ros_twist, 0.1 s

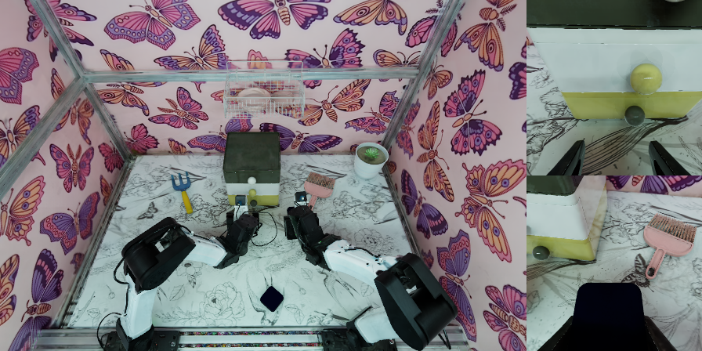R 350 -154 111, 80 9 -60, 11 -99 0, 58. L 404 27 72, 93 -5 -36, -4 -100 2, 57. Camera -119 -44 907, 64 0 -77, -1 -100 -1

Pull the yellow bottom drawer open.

right_twist: {linear: {x: 0.025, y: -0.032, z: 0.032}, angular: {x: 0.02, y: -0.06, z: -0.11}}
right_gripper: {position: 0.017}
left_twist: {linear: {x: 0.008, y: -0.071, z: -0.007}, angular: {x: -0.01, y: -0.02, z: -0.08}}
left_gripper: {position: 0.057}
